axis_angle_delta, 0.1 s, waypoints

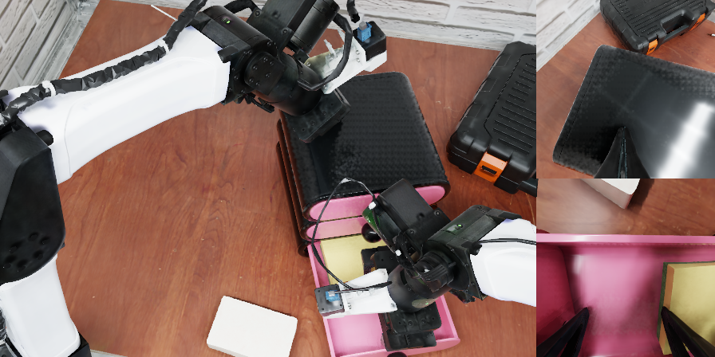R 176 -90 38, 2 20 -98, 93 34 9, 84. L 368 16 201, 37 -50 -79, -80 -60 0, 0. Camera -101 24 766, 53 9 -84, 18 -98 1

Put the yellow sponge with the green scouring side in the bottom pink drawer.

right position: -0.1 -0.4 2.4; rotation: -0.86 0.46 -0.24 1.3; gripper: 8.5
left position: -0.3 0.2 -1.1; rotation: 0.65 0.75 0.04 2.6
